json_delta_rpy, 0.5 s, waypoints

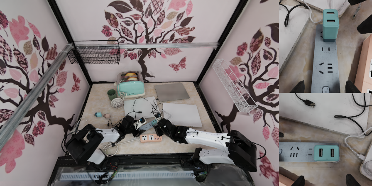R 224 -73 88, 61 32 -72, 46 -89 0, 58. L 226 41 49, 35 -72 -60, -90 -44 0, 56. Camera -123 63 877, 64 -1 -77, -2 -100 -1

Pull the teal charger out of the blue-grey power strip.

{"right": {"position": {"x": 31.2, "y": 13.0, "z": -31.1}, "rotation": {"roll": 0.4, "pitch": -0.8, "yaw": -1.1}, "grip": 0.63}, "left": {"position": {"x": 16.3, "y": -28.0, "z": -25.6}, "rotation": {"roll": 0.0, "pitch": 0.0, "yaw": 0.1}, "grip": 0.60}}
